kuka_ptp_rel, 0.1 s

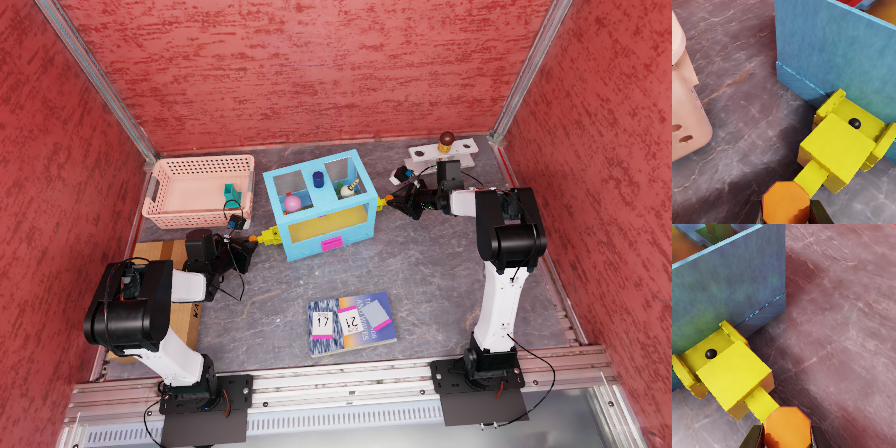R joints 0 122 70 2 -48 -42, 475 -181 40, 43 73 -53, 87 -50 2, 21. L joints 0 98 26 35 26 18, 368 225 34, 72 -45 -53, -53 -85 -1, 21. Camera -119 4 887, 53 -1 -85, -6 -100 -2

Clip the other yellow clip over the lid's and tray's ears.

R: PTP_REL {A1 0.13, A2 0.09, A3 -0.12, A4 0.33, A5 0.08, A6 0.15}
R: GRIP(10.5)
L: PTP_REL {A1 -0.44, A2 0.16, A3 0.08, A4 0.21, A5 -0.38, A6 -0.29}
L: GRIP(10.7)
